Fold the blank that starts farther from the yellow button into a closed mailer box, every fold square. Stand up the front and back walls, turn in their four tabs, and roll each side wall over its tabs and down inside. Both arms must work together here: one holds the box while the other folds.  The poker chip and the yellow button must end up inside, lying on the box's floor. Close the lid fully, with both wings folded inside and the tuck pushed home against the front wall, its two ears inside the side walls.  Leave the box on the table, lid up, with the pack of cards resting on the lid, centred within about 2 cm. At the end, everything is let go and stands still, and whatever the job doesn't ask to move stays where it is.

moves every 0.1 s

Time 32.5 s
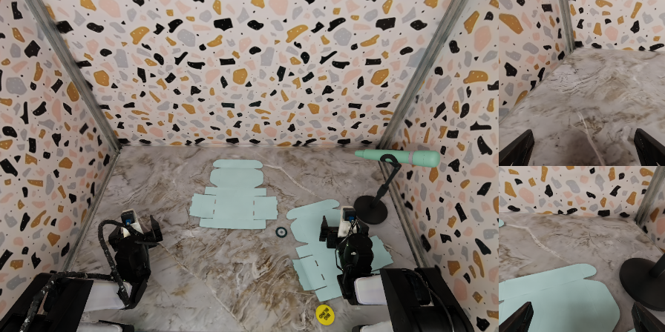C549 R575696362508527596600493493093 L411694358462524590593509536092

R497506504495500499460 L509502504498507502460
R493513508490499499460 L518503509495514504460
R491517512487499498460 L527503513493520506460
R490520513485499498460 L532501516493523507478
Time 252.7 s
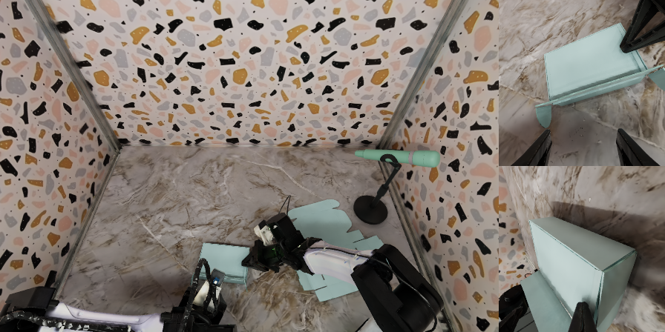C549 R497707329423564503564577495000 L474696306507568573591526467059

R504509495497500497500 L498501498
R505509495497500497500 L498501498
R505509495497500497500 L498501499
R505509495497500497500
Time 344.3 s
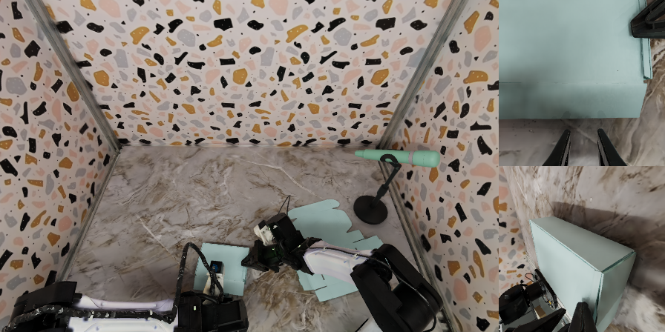C549 R497707329423564502563577496000 L483709305512586549599492489024

R505509496497501496500 L523498477483500507500
R505509496497501496500 L521500481486500506500
R505509496497501496500 L515499486489500504500
R505509496497501496500 L513499488490499504500
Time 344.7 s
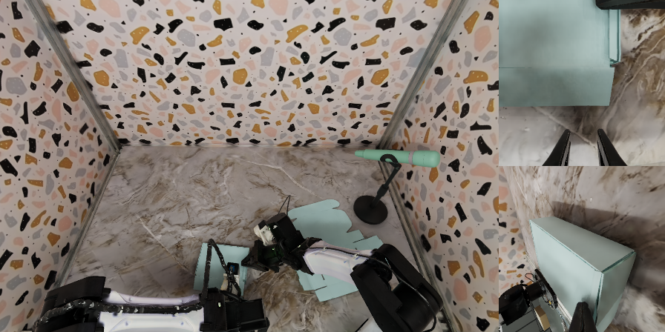C549 R497707329423564502563577496000 L491710301507592539599497488024

R505509496497501496500 L512498490491499503500
R505509496497501496500 L512498492492499503500
R505509496497501496500 L509498492493499503500
R505509496497501496500 L506497493494499502500
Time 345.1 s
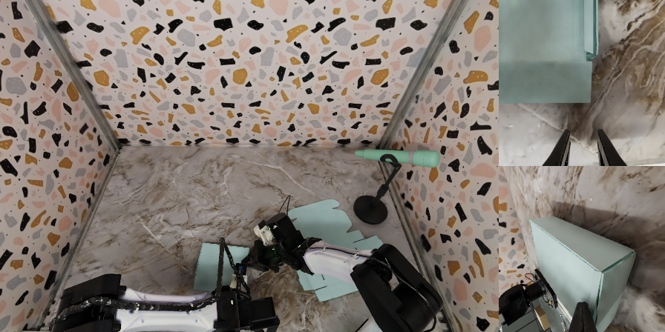C549 R497707329423564502563577496000 L495711299505594533599499488024

R505509496497501496500 L505496494496499501500
R505509496497501496500 L506495496497499501500
R505509496497501496500 L508494498
R505509496497501496500 L508494498
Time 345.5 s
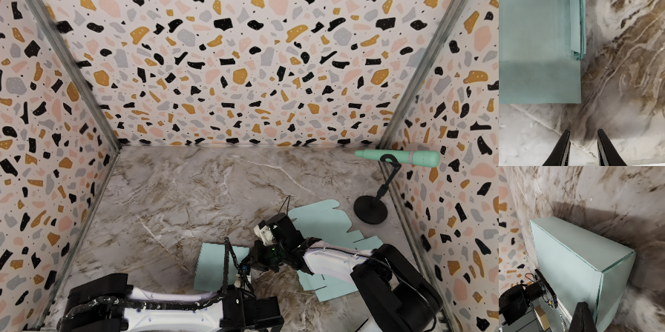C549 R497707329423564502563577496000 L497711299505595532599499488024

R505509496497501496500 L504494498
R505509496497501496500 L501495497
R505509496497501496500 L500495497
R505509496497501496500 L500495497
R505509496497501496500 L500494497
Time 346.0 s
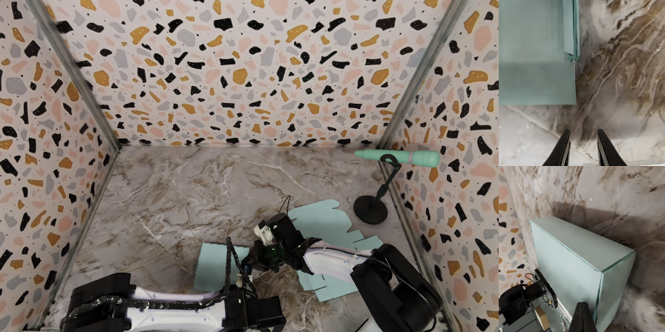C549 R497707329423564502563577496000 L498711299504595532599499488024

R505509496497501496500 L500494497
R505509496497501496500 L500495497
R505509496497501496500 L499497498
R505509496497501496500 L499499498
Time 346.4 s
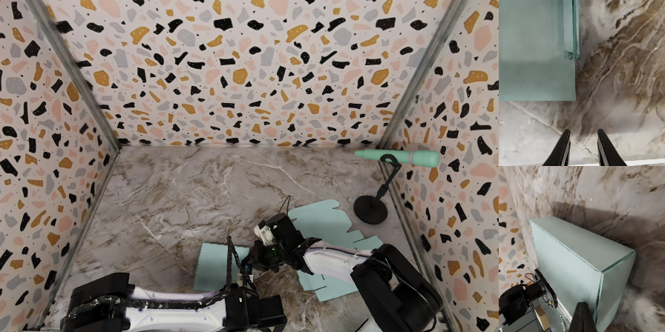C549 R497707329423564502563577496000 L498710299504595530599500488024

R505509496497501496500
R505509496497501496500
R505509496497501496500
R505509496497501496500
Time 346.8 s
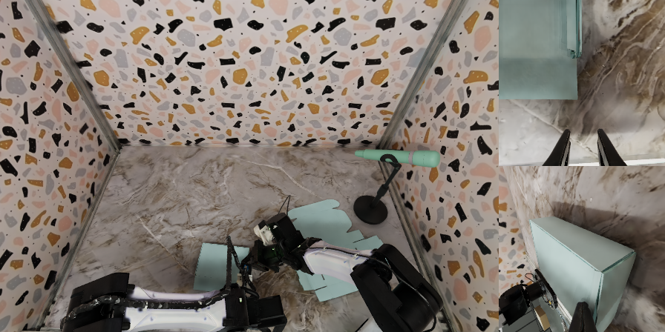C549 R497707329423564502563577496000 L498710299503595530599500489024

R505509496497501496500 L491499502500501499500
R505509496497501496500 L481499503500502498500
R505509496497501496500 L466499503
R505509496497501496500 L457497505500502499500
R505509496497501496500 L461495505
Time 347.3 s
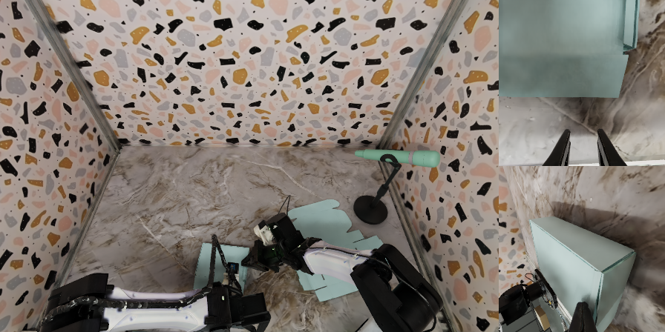C549 R497707329423564502563577496000 L487710299503596529599501489024

R505509496497501496500 L461498505501503500500
R505509496497501496500 L458500504501504501500
R505509496497501496500 L458501503500504501500
R505509496497501496500 L462500503500503500500
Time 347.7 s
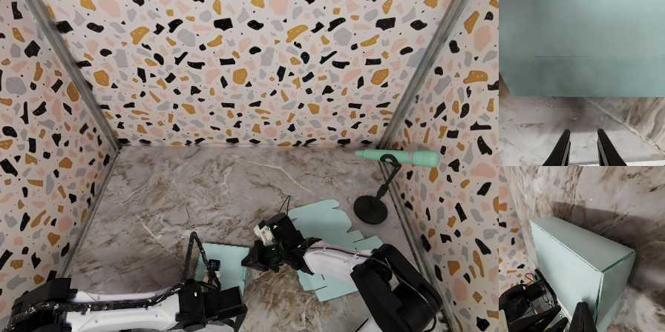C549 R497707329423564502563577496000 L475710301503595530599500488024

R505509496497501496500 L467501502500503500500
R505509496497501496500 L471503502500503501500
R505509496497501496500 L474504501500503502500
R505509496497501496500 L478503500500503502500
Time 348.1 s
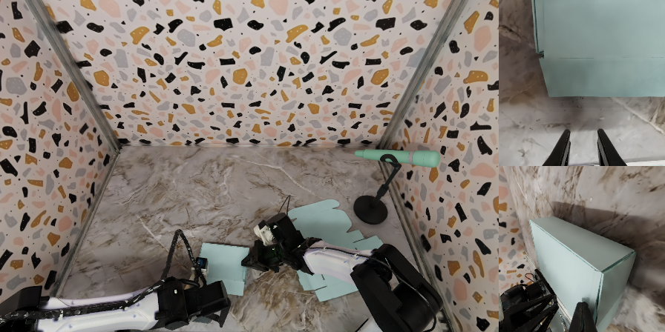C549 R497707329423564502563577496000 L467709302503595530599500488024

R505509496497501496500 L481503500500503502500
R505509496497501496500 L483503500500502502500
R505509496497501496500 L485504500
R505509496497501496500 L486504500500501501500
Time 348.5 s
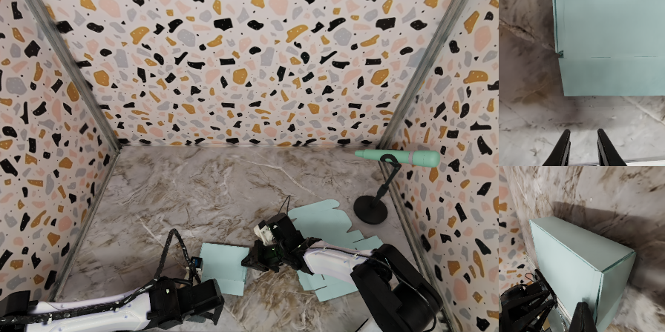C549 R497707329423564502563577496000 L464709302503595530599501487024

R505509496497501496500 L485504501500500500500
R505509496497501496500 L485503501500499499500
R505509496497501496500 L488503500
R505509496497501496500 L492504499
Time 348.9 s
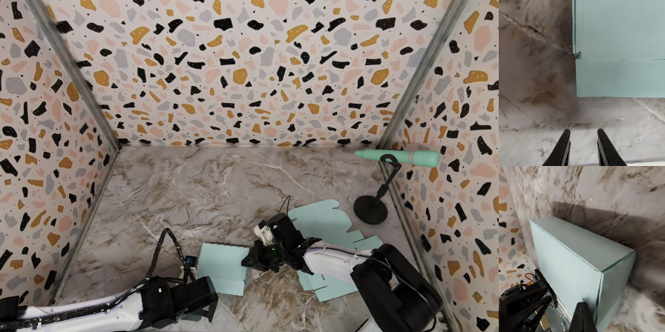C549 R497707329423564502563577496000 L461709303504595530599499489024

R505509496497501496500 L494505499
R505509496497501496500 L494505499
R505509496497501496500 L494505500
R505509496497501496500 L494504500
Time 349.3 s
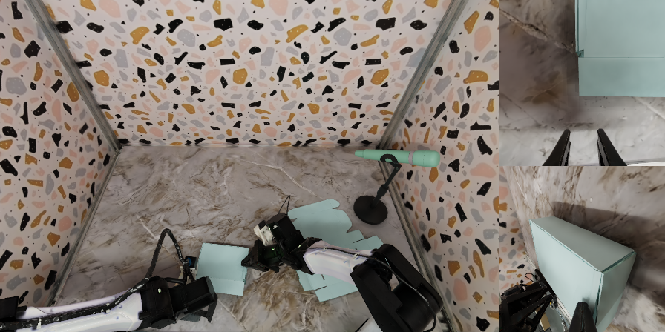C549 R497707329423564502563577496000 L460709303503595530599500489024

R505509496497501496500 L496503500
R505509496497501496500
R505509496497501496500
R505509496497501496500
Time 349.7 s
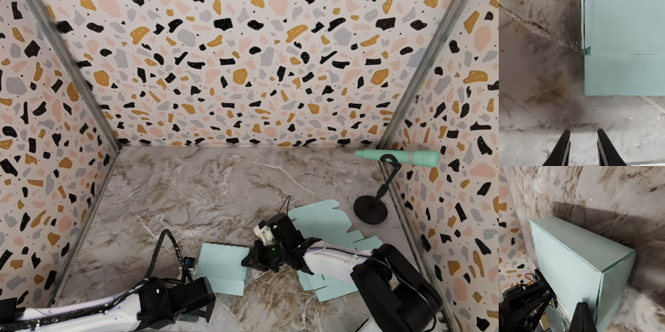C549 R497707329423564502563577496000 L459710303503595530599501488024

R505509496497501496500 L502500501
R505509496497501496500
R505509496497501496500
R505509496497501496500
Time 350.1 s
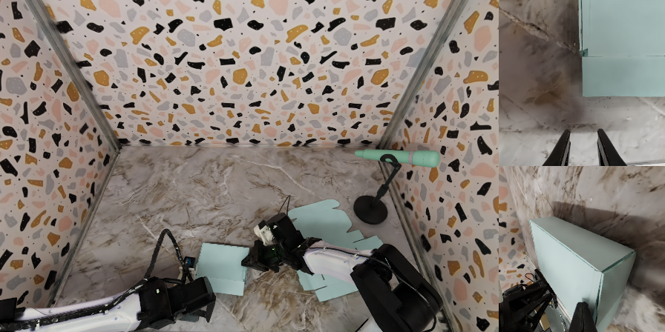C549 R497707329423564502563577496000 L459710303504595530599500488024

R505509496497501496500
R505509496497501496500
R505509496497501496500 L503499505508497499500
R505509496497501496500 L506498510515495498500
R505509496497501496500 L509498511522495497500
R505509496497501496500 L511498512525495496500
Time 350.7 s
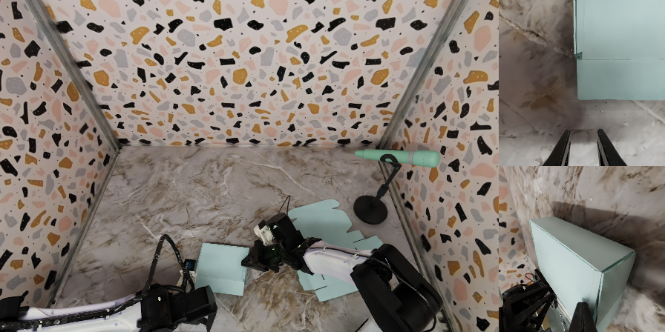C549 R497707329423564502563577496000 L461711303505591540599499488024

R505509496497501496500 L511497512527494495500
R505509496497501496500 L511496513528493495500
R505509496497501496500 L512496512529494495500
R505509496497501496500 L512495512529494494500
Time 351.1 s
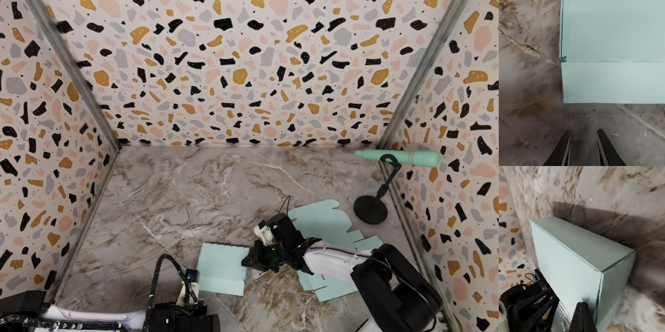C549 R497707329423564502563577496000 L464712304508580560599499489024

R505509496497501496500 L513495512530495494500
R505509496497501496500 L514494513530496493500
R505509496497501496500 L515495513526499495500
R505509496497501496500 L515496514522501497500
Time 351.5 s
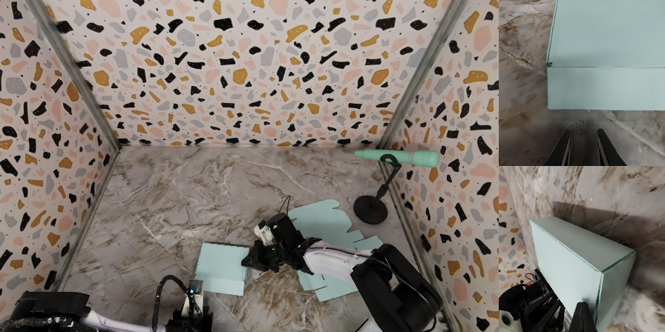C549 R497707329423564502563577496000 L468714306509564576599499489024

R505509496497501496500 L514495517517502498500
R505509496497501496500 L512495519514502500500
R505509496497501496500 L502491517510501503500
R505509496497501496500 L493487516508499506500
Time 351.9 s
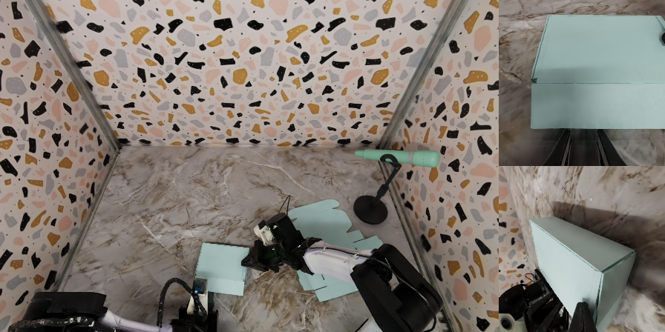C549 R497707329423564502563577496000 L471714309511558581599498488024

R505509496497501496500 L492482510505500507500
R505509496497501496500 L494477507503501506500
R505509496497501496500 L498474507501501504500
R505509496497500496500 L502474508499501503500
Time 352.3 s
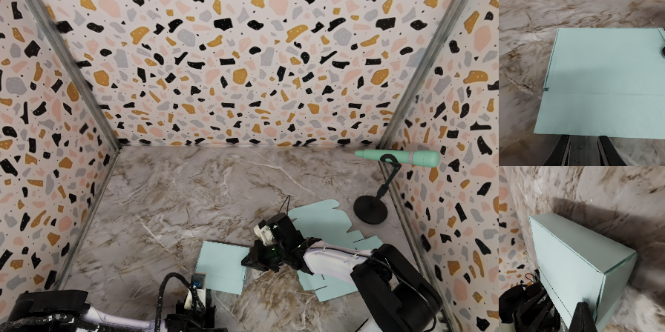C549 R497707329423564503563577496000 L470709311509557581599501488024

R505509495497500496500 L504477510496502503500
R505509495497500497500 L505480509494503503500
R505509495497500496500 L505483511493503503500
R505509495497500496500 L507485512493503503500
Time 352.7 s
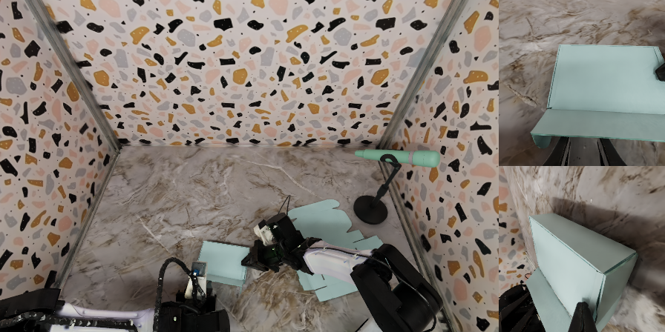C549 R497707329423564503563577496000 L470704315509562578599500488024

R505509495496500496500 L505487511495502501500
R505509495497500496500 L504488509498500500500
R505508495497500497500 L495490498498499501500
R505509495497501496500 L489491489497497503500
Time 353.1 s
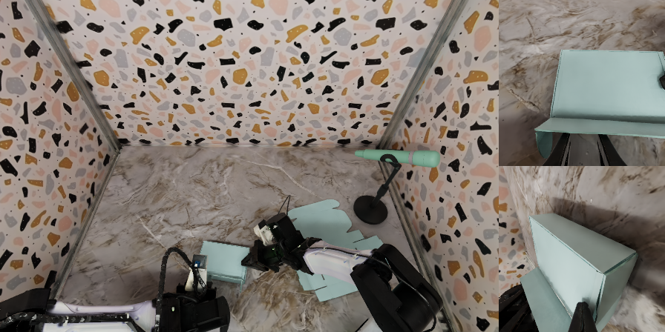C549 R497707329423564503563577496000 L469702317507565575599502490024

R505509495497500496500 L486488481497497502500
R505509495496500496500 L487487478498498501500
R505509495497500496500 L489488482
R505509495497501497500 L487490487500499500500
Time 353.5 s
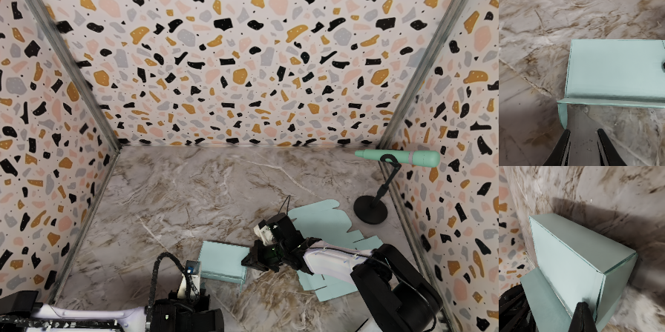C549 R497707329423564503563577496000 L465700312506568573599503490024

R505508495497500497500 L488492490
R505509495496500496500 L489492491
R506509495496500496500 L489495492
R505509495496500496500 L488496493
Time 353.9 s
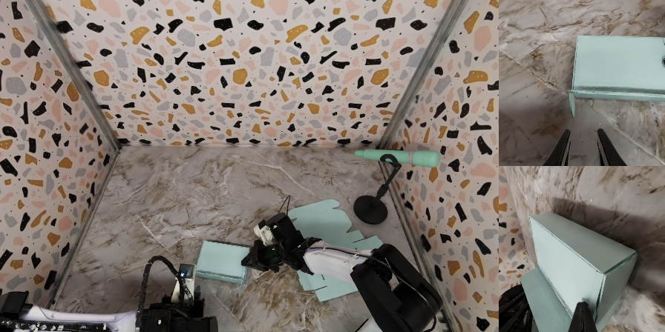C549 R497707329423564503563577496000 L463699309507568573599501490024

R505508495497500496500 L488497494
R505508495497500497500 L490497496502500501500
R505509495497500496500 L492498496502501501500
R505509495497500496500 L494498495502503500500
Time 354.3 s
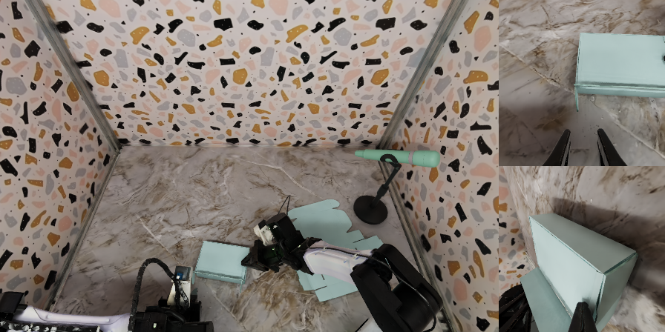C549 R497707329423564503563577496000 L462699307508568573599499490024

R505509495497500496500 L496498496502503501500
R505509495497500497500 L496498498
R505509495497500496500 L496498500
R505509495497500496500 L496498500
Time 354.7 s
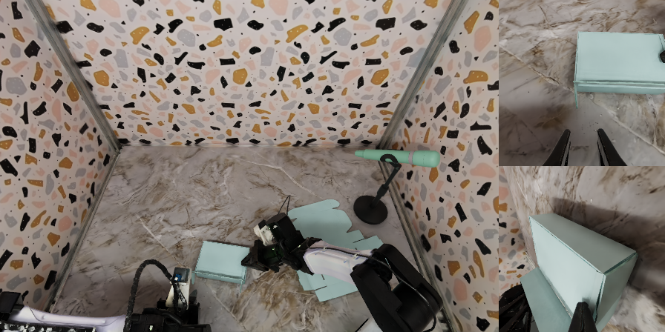C549 R497707329423564503563577496000 L462699306510568572599498488024

R505509495496500496500 L496498500
R505509495497500496500 L497498500
R505509495497500497500 L497498501
R505508495497501497500 L498498502
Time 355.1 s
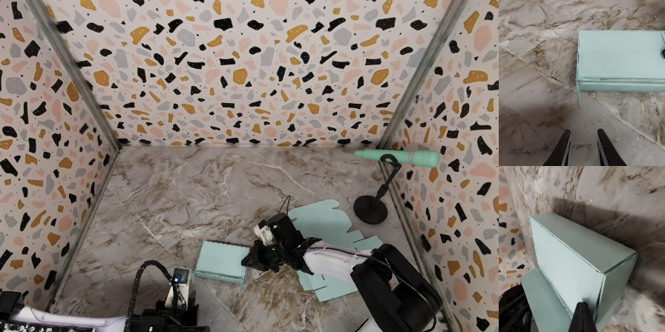C549 R497707329423564503563577496000 L461699306509568573599500487024

R505508495497500496500 L499498502
R506509495496500496500 L500499501
R505509495496501496500
R505509495497500496500
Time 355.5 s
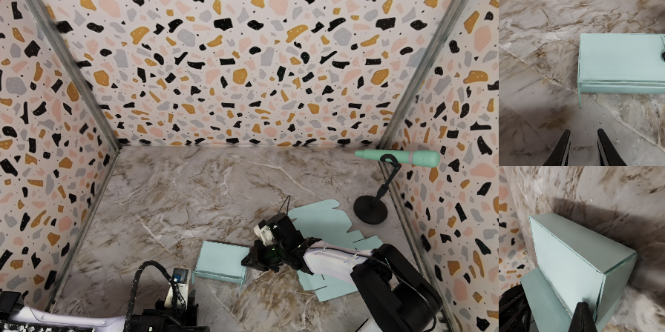C549 R497707329423564503563577496000 L461698306509567574599500487024

R505509495497500496500
R505509495497500497500
R505508495497500497500 L505502504500503499506
R505509495497500496500 L510504507500505499506
R505509495496500496500 L510507512500506499500
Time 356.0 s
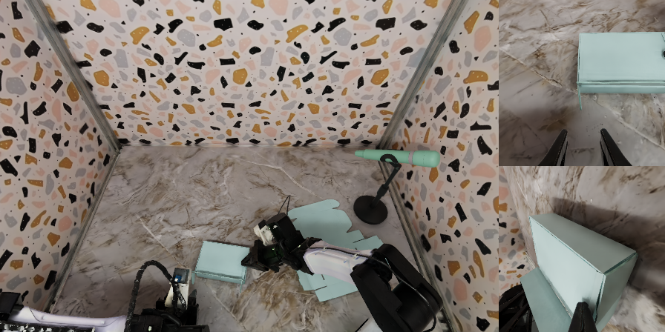C549 R497707329423564503563577496000 L461699307510567574599502485029

R505509495496500496500 L510507516500506498500
R505509495497500496500 L509509517499506497500
R505508495497500497500 L512509516499507497500
R505509495497500497500 L514506510498507497500
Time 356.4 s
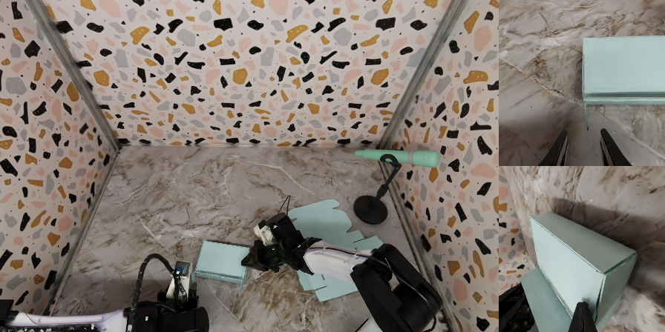C549 R497707329423564503563577496000 L459702313510566575599503484029

R505509495497500496500 L515505509498507496500
R505509495496500496500 L515504509498507495500
R505509495496500496500 L512505510498506495500
R505509495497501496500 L513502508499506495500
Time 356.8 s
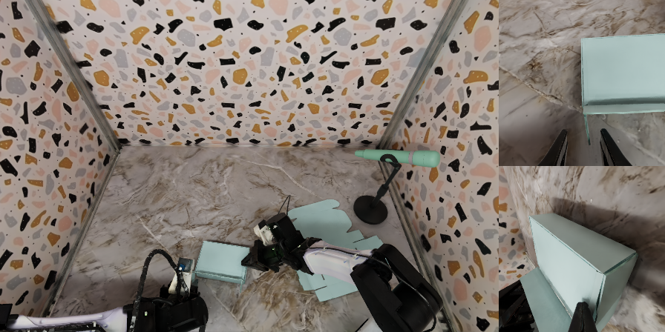C549 R497707329423564503563577496000 L460705316511566574598504482029

R505509495497500496500 L512500505499504495500
R505509495497500496500 L509500504499503496500
R505509495497500496500 L505501504498501496500
R505509495497500496500 L502503504498500497500
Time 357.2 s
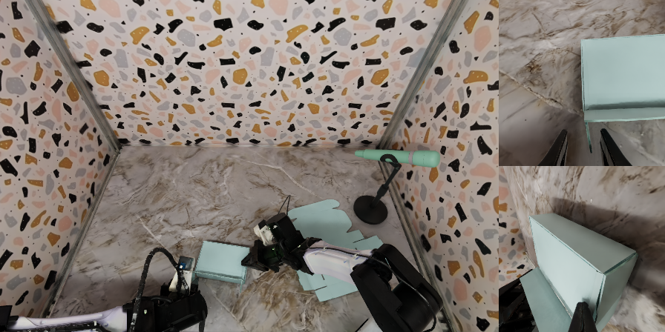C549 R497707329423564503563577496000 L459706317511566574598504481029

R505509495497500497500 L504502502498500497500
R505509495497500496500 L507500501498501496500
R505509495497500496500 L508499501498502496500
R505509495496500496500 L508499501498501496500
R505509495497500496500 L508499501498501496500
